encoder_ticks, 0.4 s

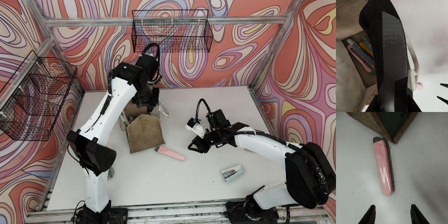R joints 26 84 49 -26 -28 -15, 266 -86 103, 17 62 -77, 77 -57 -29, 44. L joints -30 114 133 -86 -4 -22, 381 98 275, 35 -12 -93, -14 -99 8, 34. Camera -110 46 827, 62 -3 -78, -5 -100 0
2346,3000,2605,1747,1725,1882,44,1711,3348,3558,1065,2004,1802,34

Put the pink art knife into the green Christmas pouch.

2408,2971,2549,1843,1797,1836,44,1781,3308,3572,1078,2069,1917,24
